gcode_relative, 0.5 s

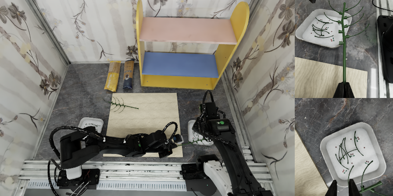R 181 -314 109, 35 -9 -93, -51 -85 -11, 16. L 115 -176 59, 12 -79 -60, -99 -14 -2, 4. Camera -123 -50 894, 54 0 -84, -4 -100 -3

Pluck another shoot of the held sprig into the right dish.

T1 G91 G1 X5.2 Y1.7 Z-10.4 A-0.7 B1.9 C1.3 S17.0
T2 G91 G1 X0.0 Y0.0 Z0.0 A0.0 B0.0 C0.0 S0.0
